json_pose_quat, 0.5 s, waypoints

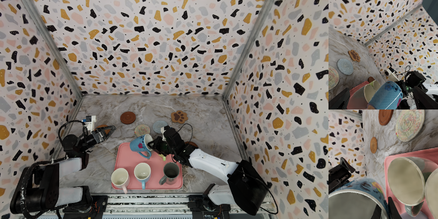R 244 -4 151, 39 76 -51, -6 -53 -84, 9. L 294 186 227, 55 -83 11, -50 -23 83, 92. Camera -137 -56 886, 65 -2 -76, -1 -100 2
{"right": {"position": [0.244, -0.004, 0.151], "rotation": [0.466, -0.861, 0.124, -0.162], "gripper": 0.009}, "left": {"position": [0.294, 0.186, 0.227], "rotation": [0.622, 0.669, 0.003, 0.407], "gripper": 0.092}}

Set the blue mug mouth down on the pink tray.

{"right": {"position": [0.252, -0.022, 0.191], "rotation": [0.611, -0.760, 0.158, -0.155], "gripper": 0.000}, "left": {"position": [0.264, 0.131, 0.247], "rotation": [0.685, 0.661, -0.088, 0.294]}}
